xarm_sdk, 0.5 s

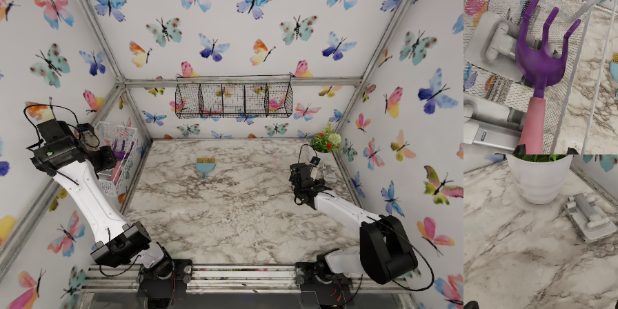R 350 -291 147, 72 -44 -53, -51 -86 1, 90. L 247 457 378, 61 14 -78, 34 -93 10, 28. Camera -148 28 881, 65 3 -76, 3 -100 -2
right.set_servo_cartesian([350.4, -290.7, 147.2, 178.5, -57.8, -29.3])
right.set_gripper_position(821)
left.set_servo_cartesian([247.2, 456.9, 378.5, 172.9, -37.8, 24.5])
left.set_gripper_position(252)

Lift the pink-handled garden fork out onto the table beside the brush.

right.set_servo_cartesian([350.4, -290.8, 147.2, 178.5, -57.8, -29.3])
right.set_gripper_position(825)
left.set_servo_cartesian([282.1, 474.1, 340.0, 169.8, -28.4, 22.5])
